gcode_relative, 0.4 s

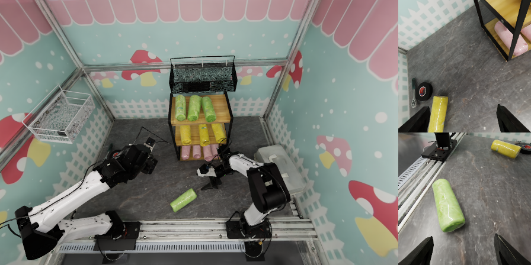R 200 -90 98, -22 83 -51, 96 27 2, 76. L 269 170 226, 75 2 -66, -32 -87 -38, 80. Camera -143 -94 893, 64 1 -77, 0 -100 -2

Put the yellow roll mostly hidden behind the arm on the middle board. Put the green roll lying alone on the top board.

T1 G91 G1 X-3.2 Y6.5 Z-7.5 A0.1 B0.0 C4.8 S76.3
T2 G91 G1 X-10.6 Y38.4 Z-24.9 A-1.9 B3.6 C-2.3 S80.4
